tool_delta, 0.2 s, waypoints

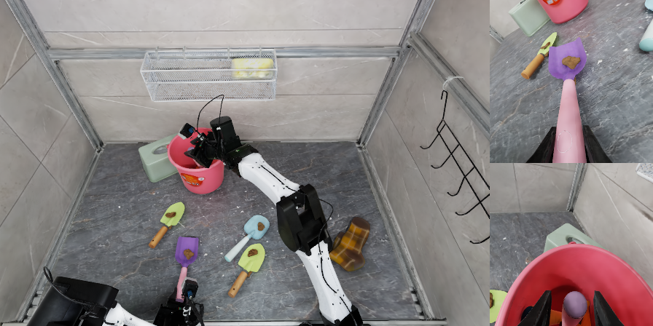R -183 673 642, -79 41 46, 38 -25 89, 37. L -185 826 231, -11 47 88, 91 41 -10, 24. Camera 888, 0 76 65, 100 1 0

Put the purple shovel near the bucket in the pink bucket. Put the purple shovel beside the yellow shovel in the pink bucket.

R492498505500502501502 L577477497495506522476
